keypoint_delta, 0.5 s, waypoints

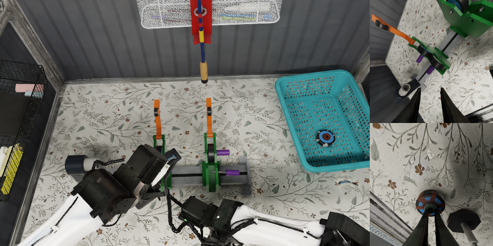R 30 887 164, -6 100 3, 47 0 88, 12. L -153 712 284, 0 85 52, 57 43 -70, 33. Camera 924, -6 85 53, 100 7 0

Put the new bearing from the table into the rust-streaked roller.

R498506501504500503500500495 L500500500503502497498498503
